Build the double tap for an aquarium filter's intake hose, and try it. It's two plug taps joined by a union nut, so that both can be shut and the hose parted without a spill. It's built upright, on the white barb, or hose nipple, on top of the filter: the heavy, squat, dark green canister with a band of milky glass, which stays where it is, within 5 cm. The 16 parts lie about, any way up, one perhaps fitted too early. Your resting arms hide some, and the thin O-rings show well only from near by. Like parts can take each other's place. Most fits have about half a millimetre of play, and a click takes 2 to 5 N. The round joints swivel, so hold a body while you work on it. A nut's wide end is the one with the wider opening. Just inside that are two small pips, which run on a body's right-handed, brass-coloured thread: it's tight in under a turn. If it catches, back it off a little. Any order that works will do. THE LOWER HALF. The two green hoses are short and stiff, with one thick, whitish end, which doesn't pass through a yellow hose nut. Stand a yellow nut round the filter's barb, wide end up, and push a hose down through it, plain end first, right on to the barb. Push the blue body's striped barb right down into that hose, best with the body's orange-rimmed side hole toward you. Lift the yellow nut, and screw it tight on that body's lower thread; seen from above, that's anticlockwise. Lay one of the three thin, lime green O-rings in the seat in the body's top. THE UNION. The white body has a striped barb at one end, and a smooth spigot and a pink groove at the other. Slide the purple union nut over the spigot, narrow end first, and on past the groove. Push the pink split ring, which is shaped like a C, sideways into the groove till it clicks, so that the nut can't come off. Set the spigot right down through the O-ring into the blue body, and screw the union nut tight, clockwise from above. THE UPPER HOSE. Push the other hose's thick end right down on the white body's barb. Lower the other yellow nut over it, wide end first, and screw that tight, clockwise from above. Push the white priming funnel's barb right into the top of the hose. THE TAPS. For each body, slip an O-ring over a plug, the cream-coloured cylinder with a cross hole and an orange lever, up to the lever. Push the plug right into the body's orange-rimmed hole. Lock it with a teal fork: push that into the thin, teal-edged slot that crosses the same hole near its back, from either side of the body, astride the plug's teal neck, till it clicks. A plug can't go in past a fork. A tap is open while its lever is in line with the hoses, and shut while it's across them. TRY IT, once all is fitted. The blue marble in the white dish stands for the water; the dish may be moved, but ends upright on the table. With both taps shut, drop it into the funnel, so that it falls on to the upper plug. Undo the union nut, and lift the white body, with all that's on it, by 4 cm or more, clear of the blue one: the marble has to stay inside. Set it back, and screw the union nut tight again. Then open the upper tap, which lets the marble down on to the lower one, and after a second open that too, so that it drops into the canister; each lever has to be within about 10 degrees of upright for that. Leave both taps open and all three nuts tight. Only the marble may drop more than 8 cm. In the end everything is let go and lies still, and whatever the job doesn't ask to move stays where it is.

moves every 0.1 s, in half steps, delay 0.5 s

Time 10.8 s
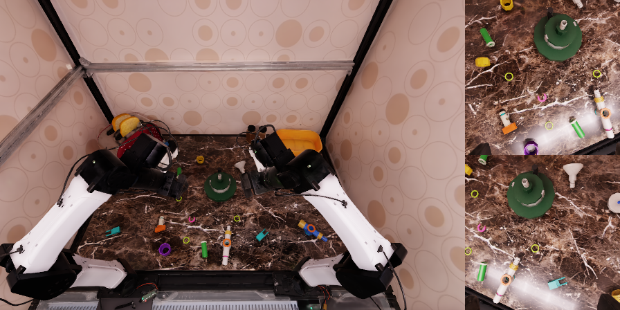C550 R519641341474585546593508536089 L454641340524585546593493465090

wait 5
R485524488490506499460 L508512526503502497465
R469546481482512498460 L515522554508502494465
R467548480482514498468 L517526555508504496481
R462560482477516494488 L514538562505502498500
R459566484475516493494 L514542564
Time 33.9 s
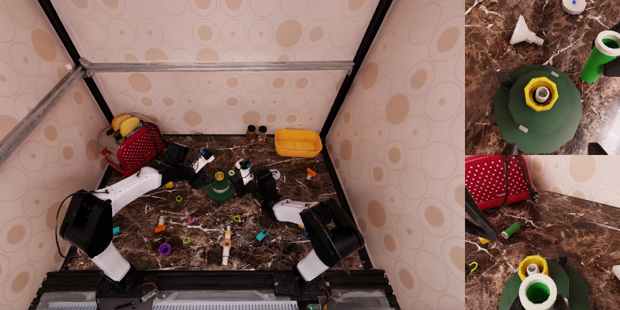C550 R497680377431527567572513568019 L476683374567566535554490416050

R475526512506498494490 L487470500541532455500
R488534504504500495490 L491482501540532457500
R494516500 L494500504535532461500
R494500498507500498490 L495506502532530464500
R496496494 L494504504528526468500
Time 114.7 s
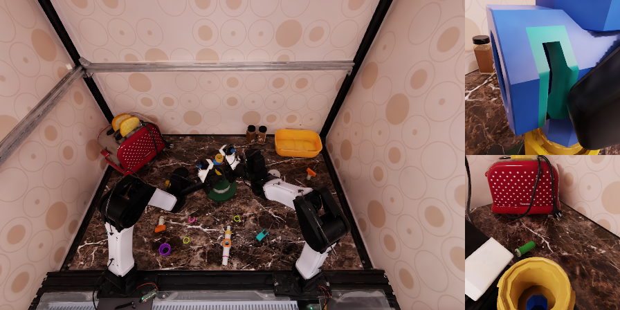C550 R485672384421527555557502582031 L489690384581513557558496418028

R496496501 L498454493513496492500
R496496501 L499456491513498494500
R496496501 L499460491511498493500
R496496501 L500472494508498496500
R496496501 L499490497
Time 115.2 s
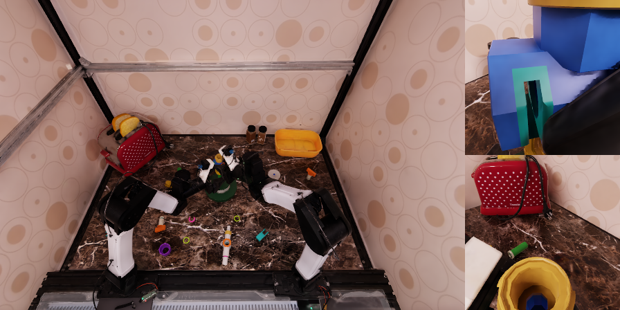C550 R485672384424527559561501579031 L489688385578510562563497422068

R493500491499488502490 L505506491499516502500
R488502481497474501490 L508514482497530503500
R488504479497458501490 L510514478497546503500
R484504473497446501490 L507516481496554505500
R485506471496440501490 L507516487496558505500
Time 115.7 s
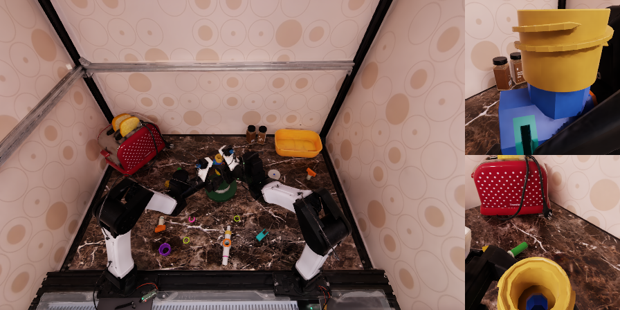C550 R485672384424527559562501579031 L489681384577503564564500423068

R487506470496438501490 L508526488494558506500
R490508469496438501490 L508540484491560507500
R492508468496440501490 L504542482490560509500
R495510466496442501490 L502540484488560509500
R497512465493442502490 L500538483489558507500
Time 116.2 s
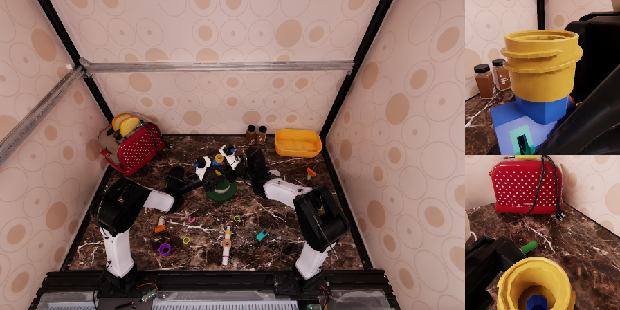C550 R485672383416527547549501587031 L489678382587501549549501413068

R499508472493448502490 L498536489489554507500
R499506478493454502490 L494536492489548507500
R500506481493466502490 L494536494489538507500
R500504487496476501490 L492534497490528505500
R499502496498482499490 L494534500488522504500
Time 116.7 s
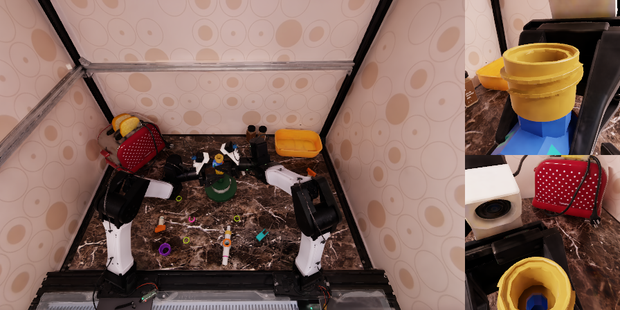C550 R484672382405528517518501598031 L490678382598501520520503402068

R499502504498486499490 L494532506488518504500
R499502504498490499490 L493530508490512505500
R499502504 L491530507490510505500
R499502504 L492534506488506504500
R500502506 L492532506488506504500
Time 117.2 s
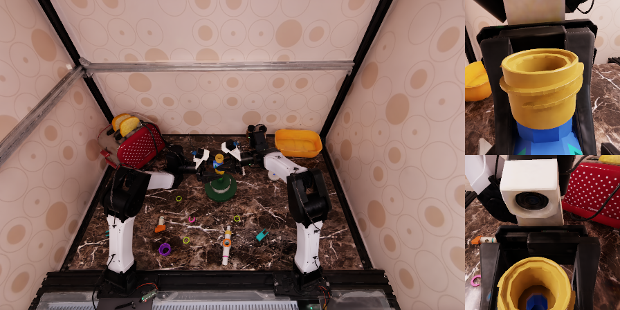C550 R484672382404527495495501600031 L490677381600502498498505400068

R499502508 L494532506489504502500
R499502508 L494532506489504502500
R497502508 L494528504489502502500
R499502508 L495514502493502502500
R499502508
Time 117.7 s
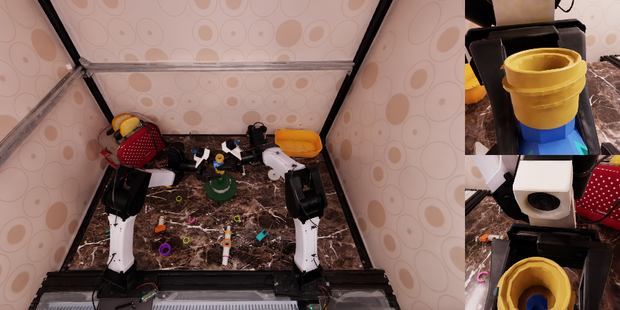C550 R485672381404526489488500599031 L490677381600503493492505400068

R499502508
R497502508
R499502508
R499502508497504497490
R499502508
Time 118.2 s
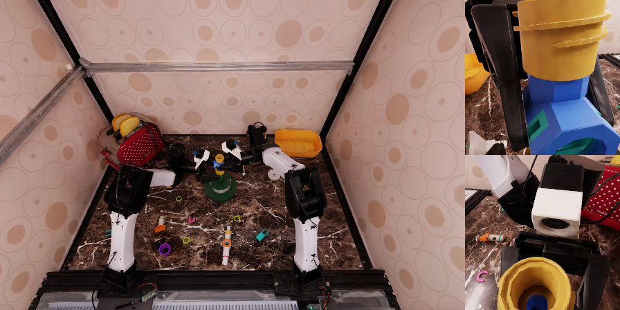C550 R485672381404526489488500599031 L489682382600504491491500400068

R499502508 L500500500500500500460
R499502508 L500500500500500500460
R499502508 L500500500500500500477
R499502508 L500500500500500500490
R499502508 L500500500500498500490
R499502508 L500500500500498500490
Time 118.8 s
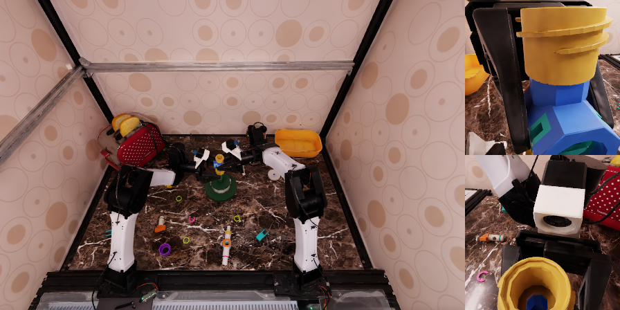C550 R485672381404526489488500599031 L489681382599504491491500400059

R499502508
R499502508
R499502508 L502492501505500498490
R499502508 L502484501510500497490
R497502508 L502484501510500497490
R495500513499512497490 L502484505508492496490
R493498519499520497490 L506484508507484498490
R493498514497520497490 L504488506505482498490
R493500513494522494490 L504494501500482500490
R494500511492522493490 L503500503496480501490
R495500513491522490490 L502500505495480502490
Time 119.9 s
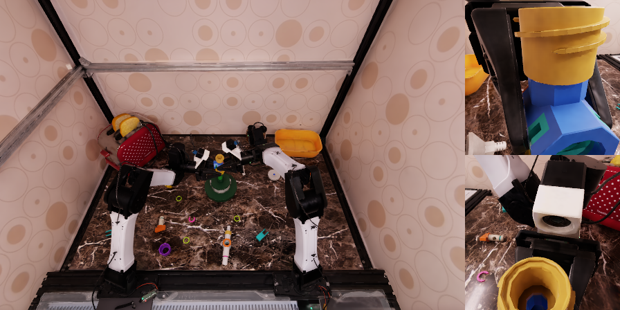C550 R485672381404526489488500599031 L489681382599503490490500400037

R498500516489520490490 L503500510493482502490
R499500521489520490490 L504500512494482504490
R499500521489520490490 L504500512494482504490
R499500521489518488490 L504500512494482504490
R499500521489518488490 L504500512494482504490
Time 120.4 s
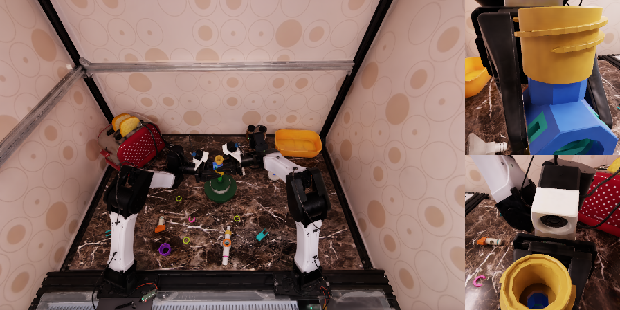C550 R484672380403522491490497599031 L489681381600502492492503400037

R499500521489518488490 L504500514495484502490
R500500519489518488490 L504500512495488502490
R500500519489518488490 L504500512495490502490
R500500519491518488490 L504500512496492501490
R500500519491518488490 L504500512496494501490
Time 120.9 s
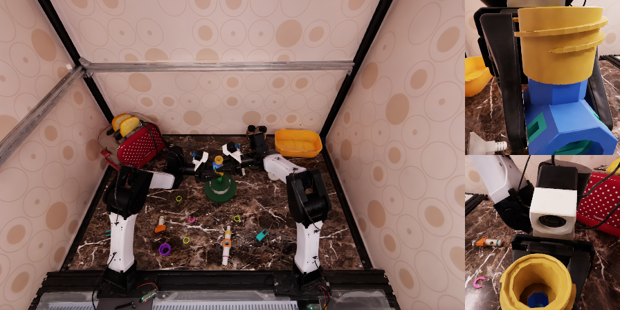C550 R484672379403522492491497600031 L489681381600502494494503400037

R498500518491518488490 L502500511496494501490
R498500518491518488490 L502500511496494501490
R498500518491518488490 L502500511496494501490
R498500518493516489490 L503500510
R498500516495516490490 L503500510
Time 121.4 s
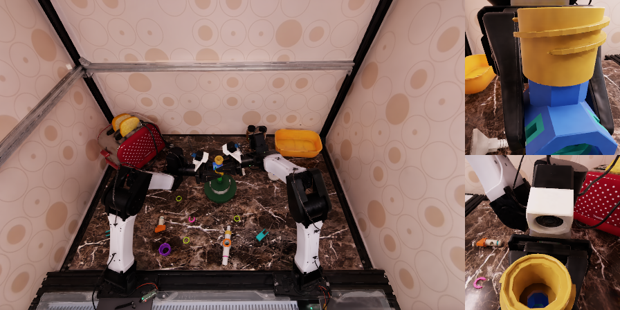C550 R484672380403522492491498600031 L489681381600503497497502400037

R498500516495516490490 L501500509
R498500516495516490490 L501500509
R498500516495516490490 L501500509
R497500516495514490490 L501500509
R497500516497514490490 L502500507
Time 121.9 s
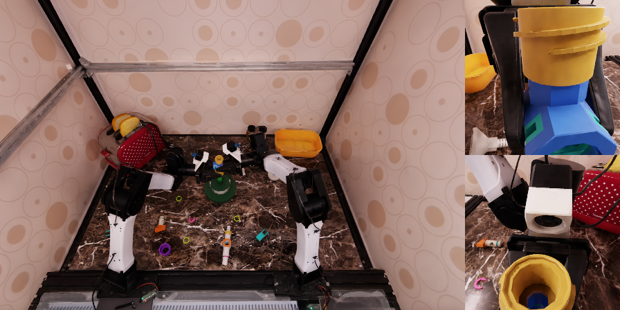C550 R484672380403522493492499600031 L489681381600503498498501400037

R497500516498514489490 L502500507
R497500516498514489490 L502500507
R497500516497514490490 L502500507
R497500516497514490490 L502500507
R503504497493498491490 L498504499497508501490
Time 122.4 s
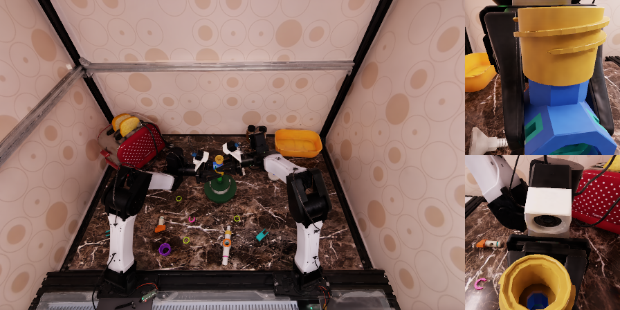C550 R484672380403522493493500600031 L489681381600503498498500400037

R508508477488482492490 L494508492497518501490
R509504475487470493490 L494508492497528501490
R511504470491460497490 L493510491500536500490
R503502484496464499490 L493504495505534498490
R497502497503472503490 L492500499510532495490
R493504495506482502490 L489514494515526493490
R492504493508488501490 L486528493518522490490
R490506492511492500490 L483544494519520488490
R488504498509494499490 L482558496518516490490
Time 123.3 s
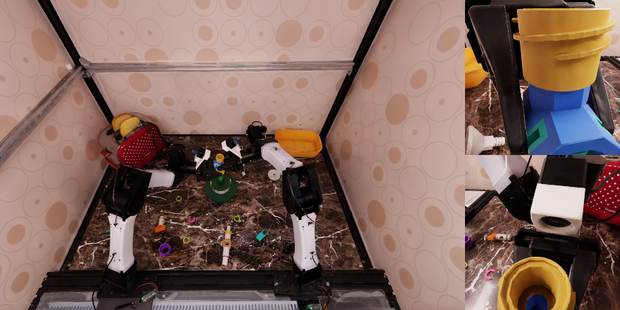C550 R485672381406527481482505598031 L490681382600506494494495400037

R487504502507496498490 L481572500511514493490
R487504502507498498490 L481588500508512494490
R489504502507498498490 L479586499508510496534
R489504502507498498490 L479586499508508496534
R489504502507498498490 L479574493508510496522
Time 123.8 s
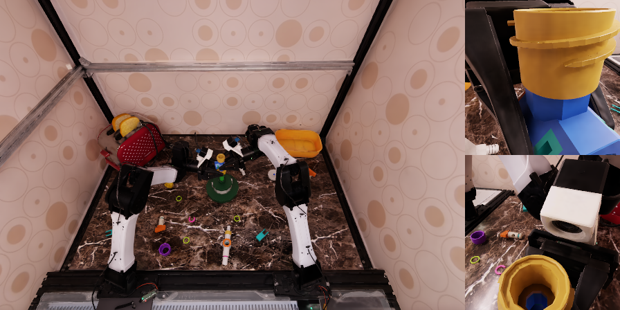C550 R486672381407525472473505596031 L492681381599505486487496401035

R489504502507498498490 L476524472514524490500
R490502503506498500490 L476496460520530486500
R490502503 L477492458520534486500
R490502503 L478492459518532485500
R492504504507500498490 L481492457513532486500
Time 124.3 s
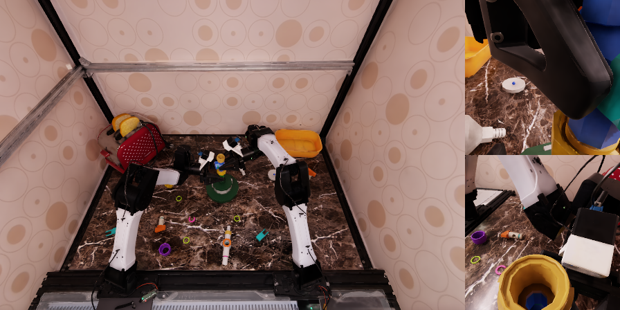C550 R486672381407525472472505596031 L492694387599509495496490401068

R485498524511512500490 L491486465511518487500
R480494540515520501490 L497482471508506488500
R478490545518522502490 L502480475506502489500
R478484545516534502490 L505478479503490491500
R478480545516544502490 L507476481501480490500
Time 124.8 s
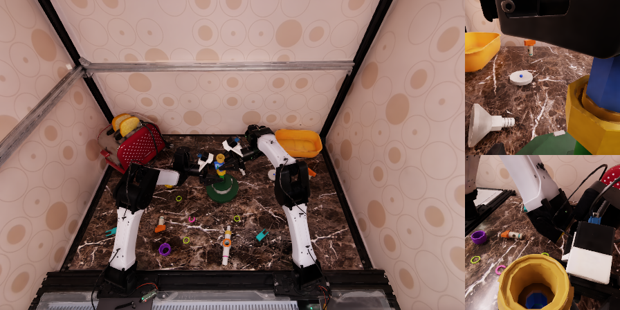C550 R486672381407525471472505596031 L490694387599509495495497400068

R482484538513548498490 L508478477500478494500
R486486533511544498490 L508478477499480496500
R488488528509538499490 L513480475497486497500
R490490524506530500490 L515480476497494497500
R490492518505526498490 L518482472497498497500
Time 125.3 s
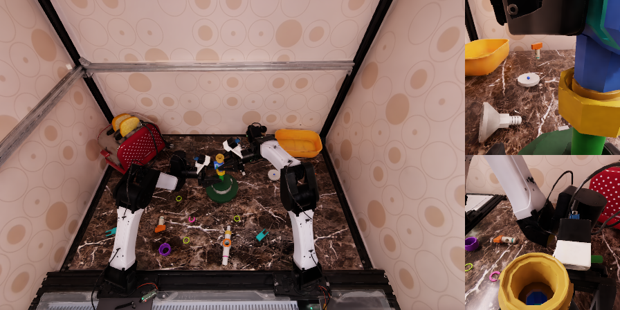C550 R485672381404523482483505598031 L488695387600504505505501400068

R490496511505522498490 L519484469
R492498506503520497490 L521486465496504499500
R490500503503516497490 L521488465496506499500
R492500504503512497490 L521486465496510499500
R492500504503508499490 L521488465496514499500
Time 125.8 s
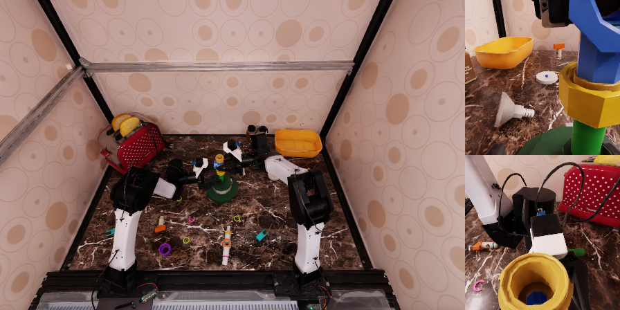C550 R485672381403524500501505600031 L486695387598504522522501402068

R492500504503508499490 L523488466496516499500
R492500504503506497490 L521488465496516501500
R490500503503506497490 L521488465496516501500
R490500503503506497490 L518488468498516499500
R492500504503506497490 L512486477501514498500
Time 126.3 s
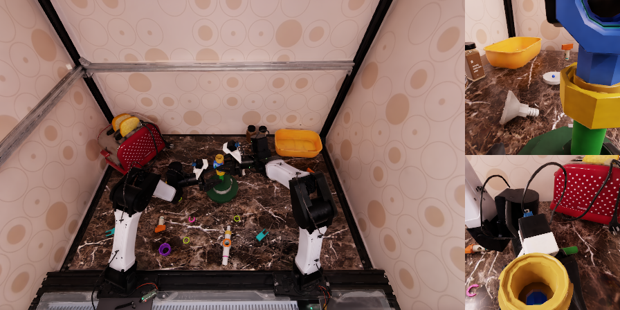C550 R485672381403524505507504600031 L486695387596504528528501404068

R492500504503506497490 L505484485503510499500
R490500503503506497490 L501484490503508499500
R491500501503506497490 L500488494
R491500501503506497490 L501494496
R491500501503506497490
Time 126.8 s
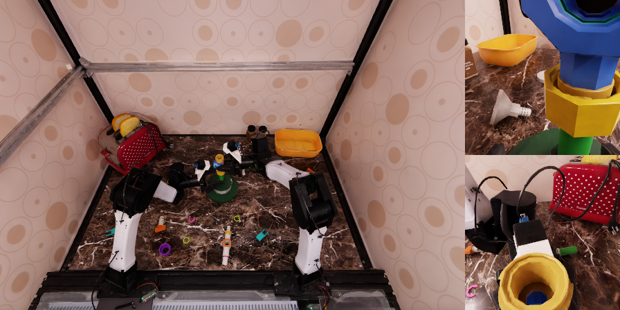C550 R485672381403524506507504600031 L488695384597505525526498403068

R490500503503506497490
R492500504503506497490
R492500504503506497490
R493500502503506497490
R493500502503506497490
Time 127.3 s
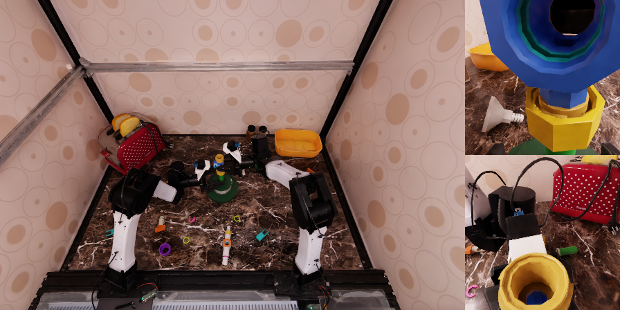C550 R485672381403524506507504600031 L489693383598504521521499402068

R491500501503506497490
R491500501503506497490
R492500504503506497490
R492500504503506497490
R491500501503506497490 L499502502500498500460
R493500502503506497490 L499502502500498500460
R493500502503506497490 L499502502500498500477
R491500501503506497490
R492500504503506497490
R492500504503506497490
R492500504503506497490
R491500501503506497490
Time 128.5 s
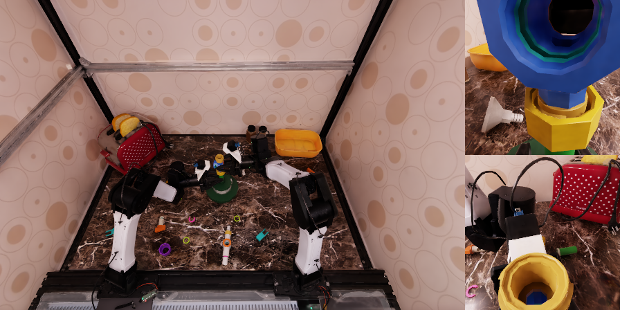C550 R485672381403524506507504600031 L489693382598504521521499402029

R493500502503506497490
R492500504503506497490 L499490502497500501500
R491500501503506497490 L500480500495500502500
R492500504503506497490 L500464500
R492500504503506497490 L500446500
R493500502503506497490 L500438500
R493500502503506497490 L500440500
R495504490499494497490 L500454494503514497500
R499510478497482497490 L498454487508526494500
R501510473495468496490 L501454485511538493500
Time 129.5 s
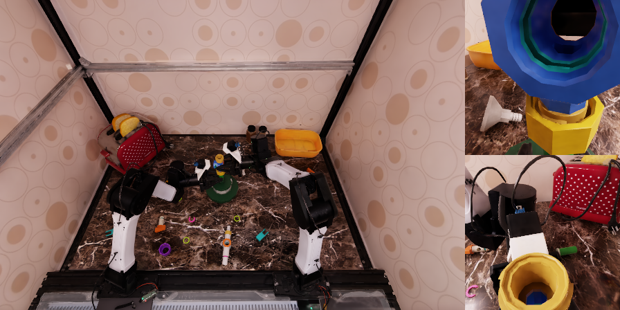C550 R485672381403524506507504600031 L489691382598505521521497402028

R505512468492460497490 L501458485511546493500
R504508476494460500490 L501458492515548493500
R503504480495464502490 L501458496518546491500
R502502482495472502490 L502460494518538491500
R500502487499478502490 L503458499518528491500
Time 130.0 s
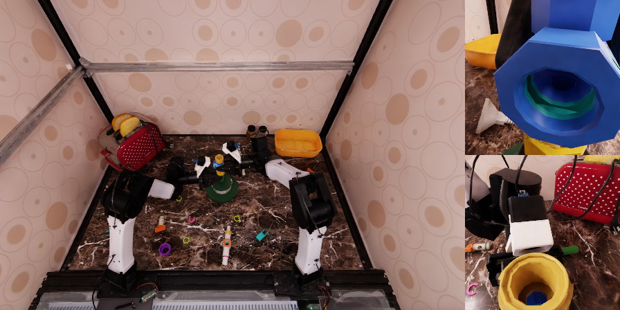C550 R485672381403526503504503600031 L489689381598508517518492402028

R498502493502484501490 L503458503520522492500
R496502499504488501490 L502456507520520492500
R497502503504490499490 L504454508522518493500
R497502503504494499490 L504456508520512492500
R495502502 L504456508520510492500
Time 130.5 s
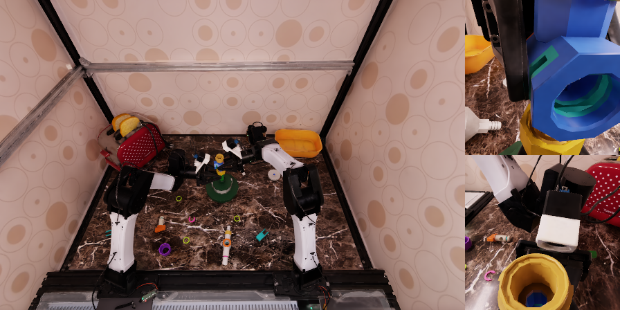C550 R485672381405526483483504599031 L488688381600507497498490401028

R495502502 L502456507520508490500
R495502502 L502456507520508490500
R495502502 L502456507520508490500
R495502502 L502456507520508492500
R495502502 L502456507520506492500
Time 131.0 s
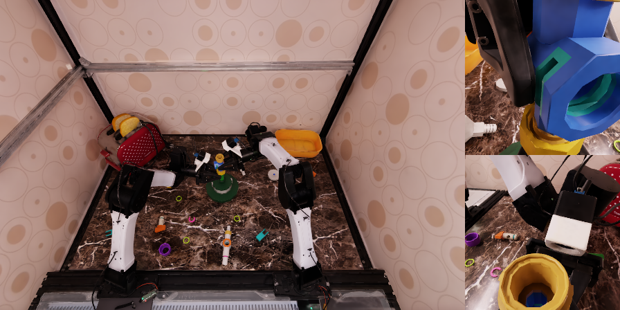C550 R485672381406525476477505597031 L488688381599507491492490401028

R495502502 L502458505517504493500
R495502502 L502458505517502493500
R495502502 L502460507517502493500
R495502502 L502460507517502493500
R495502502 L502462505519502494500
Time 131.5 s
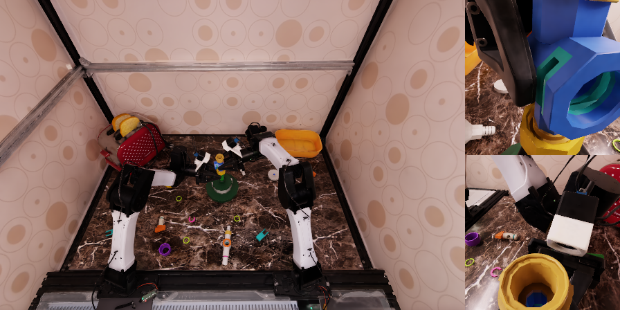C550 R485672381406525476477504597031 L488688381599506488489490401028

R495502502 L502462505519502494500
R495502502 L502462505517500493500
R495502502 L502464507517500495500
R495502502 L502464507517500495500
R495502502 L502464507518500496500
R495502502 L502464505517500495500
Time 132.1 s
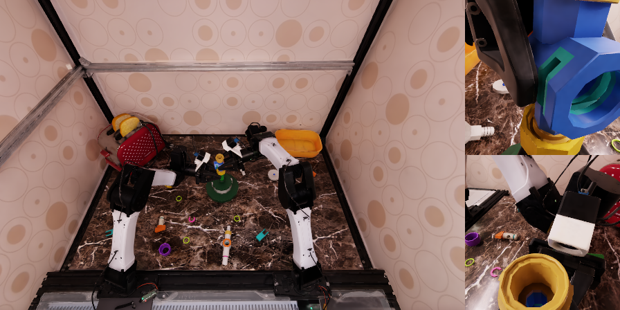C550 R485672381406525476477504597031 L488688381599506488488490401028

R493504502 L502468505517500495500
R491514501506498496490 L501478504514496496500
R489528500507498492490 L499490504506494500500
R489532500507498492490 L499496502504494501500
R489536500508498490490 L499498502499494502500
R489538500506500489490 L499500502497494503500
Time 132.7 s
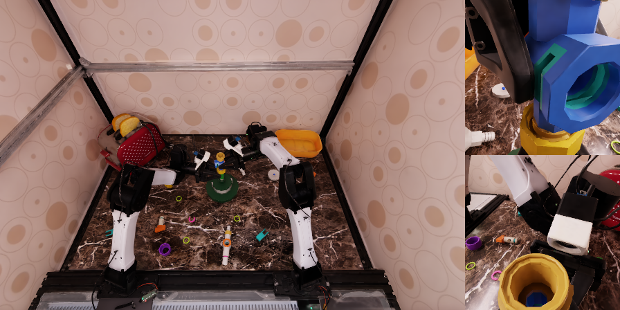C550 R486668381405521476477505597031 L489684382599504485485495401028

R489542500507500487490 L500504500495496502500
R489546500505500485490 L501508496492496504500
R491550501502500482490 L501512496490498503500
R491552501502500482490 L503516497490498503500
R491554501502500482490 L504516495490498503500
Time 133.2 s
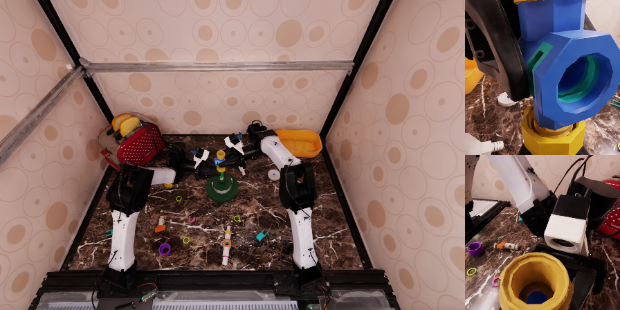C550 R486666381405518476476503597031 L488682382599503486486501401028

R491556501500502481490 L502518494490498503500
R500500500500500500490 L500500500500500500500
hold
hold
R497510501 L500506500
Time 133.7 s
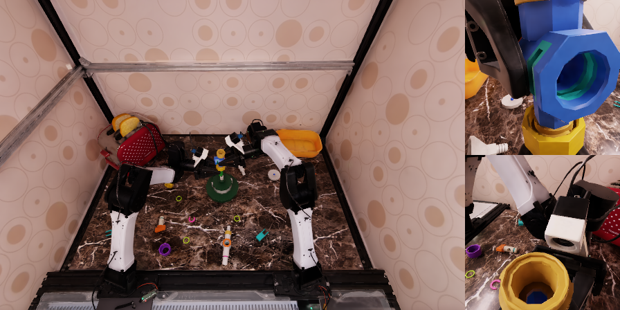C550 R486665381404517476476501597031 L488681383599503487486503401028

R497516501505500493490 L501514503
R495518502505500491490 L499512502
R495518502505500491490 L500506500497500501500
R494518504505502491490 L499502502
R494520504505502491490
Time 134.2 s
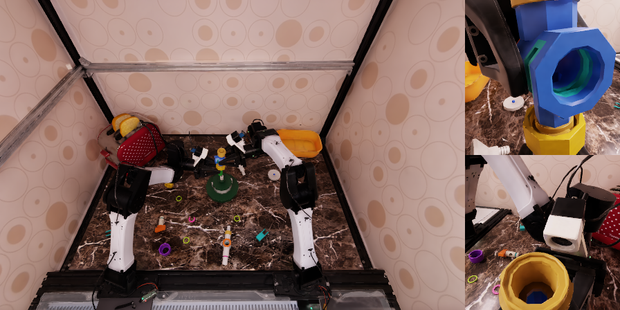C550 R486663381404514475475502597031 L488679382599503487487505401028

R494520504505502491490 L499504502
R495518502507500492490
R495518502507500492490
R495518502507500492490
R495520502507500492490 L499504502
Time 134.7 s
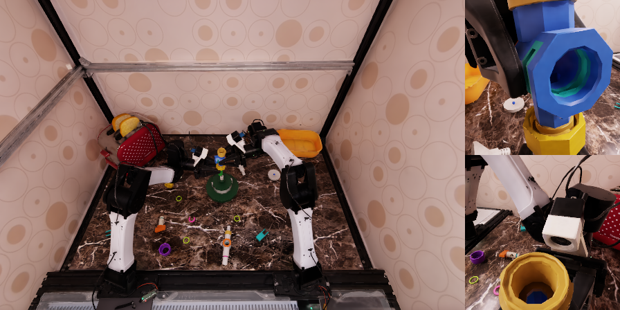C550 R486662381404513475475503597031 L488678382599502487487506401028

R494520504507500492490 L499504502
R494520504507502492490 L499504502
R494520504507502492490 L499504502
R494520504507502492490 L499504502
R494518504508500490490
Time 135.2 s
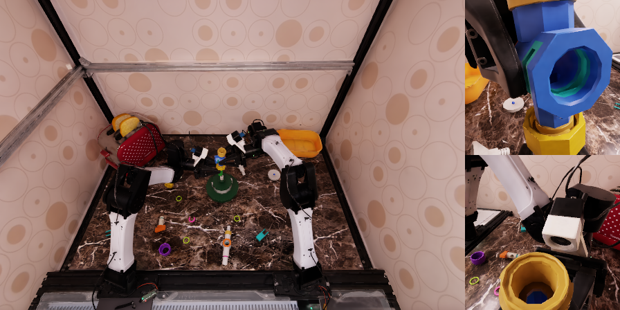C550 R486662381404513475475503597031 L488678382599502487487505401028

R494516504510500491490
R494516504510500491490
R495518502510500491490
R495520502507500492490 L499504502
R495514502506500494490 L499504502
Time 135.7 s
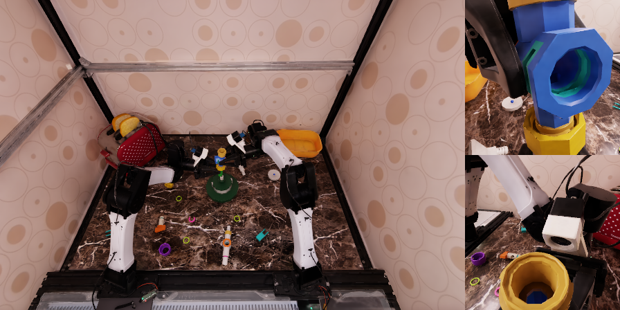C550 R487663381404512475475504597031 L488679382599503487487504401028

R497506501501500498490 L499504502
R500500500
hold
hold
L497504501
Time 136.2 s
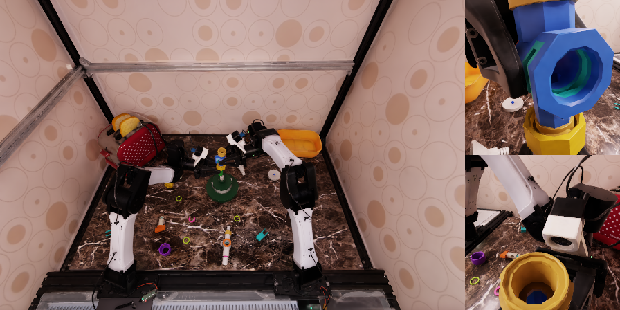C550 R487662381404513475475503597031 L488678382599503487486505401028

L497504501
L499504502
L499504502
L499504502
L500504500
L500504500
L500504500
L500504500
L500504500
hold
L500504500
L501520504
L500536506497502503500
R490524518509508493490 L502530511497494501500
R483540530515514486490 L503526516497488501500
R478550539521520482490 L504522518500484500500
R476542538520518479490 L502512518503484499500
R478532533515526482490 L503508516503476497500
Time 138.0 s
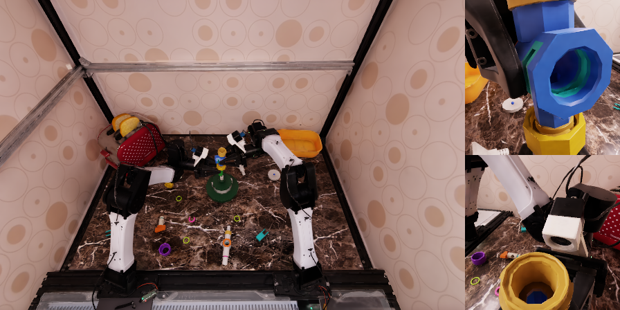C550 R487662381404513475475503597031 L489678382599503486486505401028

R481526523509534486490 L504504508501470496500
R484522516507540487490 L504502499501466496500
R485512518503544492490 L502488505505462493500
R486514521496544494490 L499486508502458494500
R490516518495544496490 L502486507502458494500
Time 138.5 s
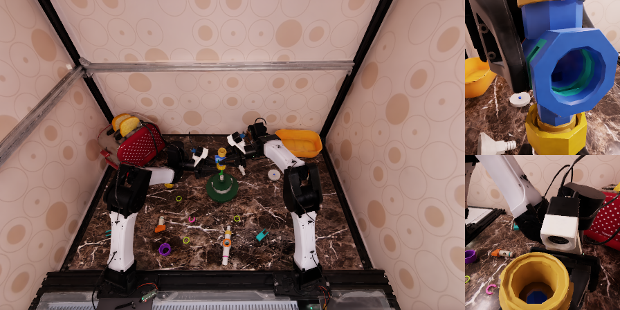C550 R486664384403514481481500598031 L488680386600504495495504400028

R490516516494544498490 L502484507502456494500
R491516514496542499490 L502484507502456494500
R492520506494538500490 L502488501502460494500
R491522497494532500490 L505490493500466494500
R491518488494520500490 L507490486502478494500
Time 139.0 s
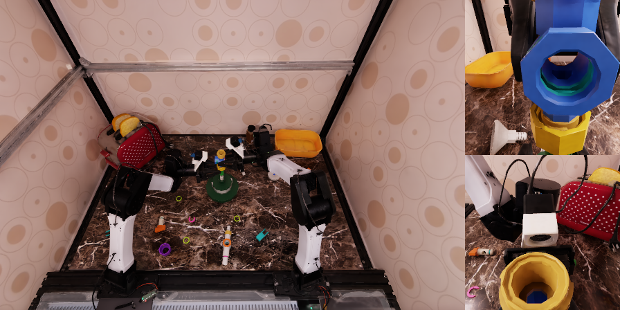C550 R486666383402519501501498600031 L487682385599503512512504401028

R490500480495510502490 L508478482506490494500
R490486475 L510468478511498493500
R489484471498496506490 L511470474511502493500
R488486466498492506490 L511478470508502494500
R487486466501490504490 L512478470508506494500
